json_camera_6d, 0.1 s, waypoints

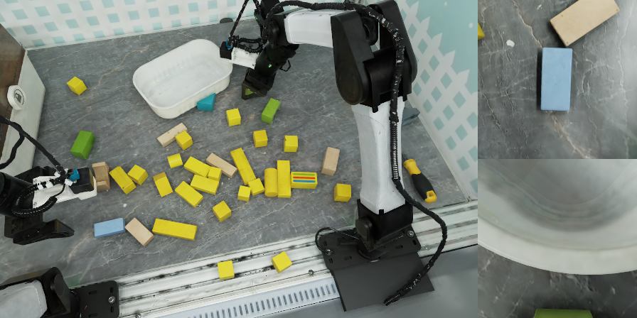R 26 -194 877, -42 34 84, 26 -84 47, 65. L -313 99 595, 29 38 88, 27 84 -46, 65. Camera 701, 0 -48 -88
{"right": {"position": [0.026, -0.194, 0.877], "rotation": [-0.870, -0.414, -0.267, 0.257, -0.844, 0.470], "gripper": 0.065}, "left": {"position": [-0.313, 0.099, 0.595], "rotation": [0.917, -0.373, -0.141, 0.273, 0.845, -0.460], "gripper": 0.065}}

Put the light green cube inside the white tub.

{"right": {"position": [0.030, -0.191, 0.882], "rotation": [-0.872, -0.423, -0.248, 0.274, -0.840, 0.468], "gripper": 0.064}, "left": {"position": [-0.313, 0.098, 0.595], "rotation": [0.916, -0.375, -0.142, 0.277, 0.849, -0.450], "gripper": 0.064}}
